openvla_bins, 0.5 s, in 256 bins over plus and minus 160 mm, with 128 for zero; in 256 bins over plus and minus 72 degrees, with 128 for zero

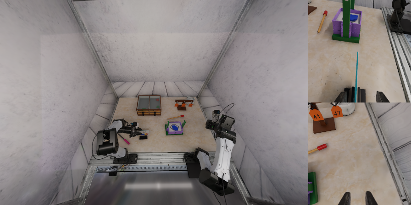R 453 165 712, 19 -6 98, 97 18 -17, 20. L -125 266 787, 94 21 28, 8 65 -76, 35. Camera 902, 0 -65 -76

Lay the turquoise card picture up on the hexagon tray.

128 128 128 128 128 128 59 128 128 127 128 128 128 88
